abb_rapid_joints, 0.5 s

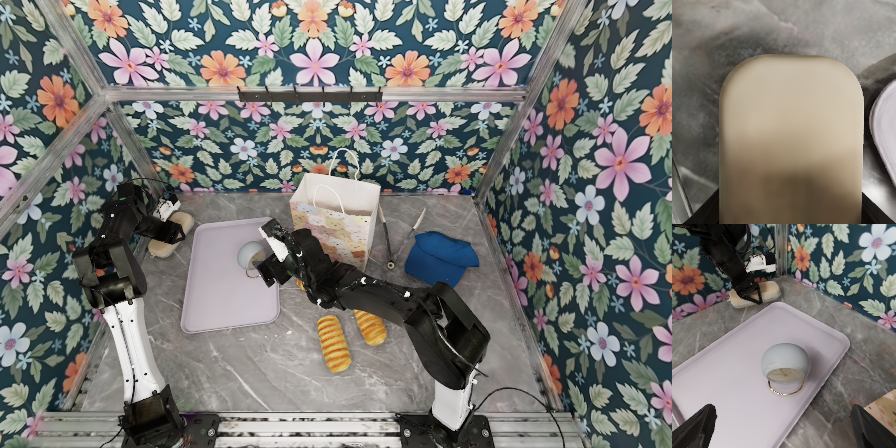R joints 48 104 71 10 -1 0, 364 102 197, 59 69 -42, 76 -65 -1, 93. L joints 22 147 129 -51 17 36, 550 473 24, 39 -14 -91, -31 -95 1, 71. Camera -105 -61 893, 63 0 -78, 0 -100 0
T_ROB_R: MoveAbsJ [48.3,104.4,71.1,9.7,-1.4,0.0], vmax, fine, tool0;
T_ROB_R: g_MoveTo 93.2;
T_ROB_L: MoveAbsJ [22.2,147.4,128.7,-51.5,17.0,36.5], vmax, fine, tool0;
T_ROB_L: g_MoveTo 71.2;

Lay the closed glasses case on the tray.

T_ROB_R: g_MoveTo 94.2;
T_ROB_L: MoveAbsJ [7.9,116.3,89.0,-35.7,3.1,2.4], vmax, fine, tool0;
T_ROB_L: g_MoveTo 29.6;
